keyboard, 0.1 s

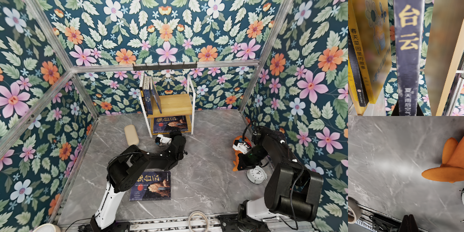R 318 707 324, -30 95 -6, 93 31 19, 0. L -6 677 552, -8 10 99, -3 -100 9, 12. Camera 821, -1 71 70, 100 2 0

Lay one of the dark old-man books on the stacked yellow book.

L> a2 f2 w11 x12
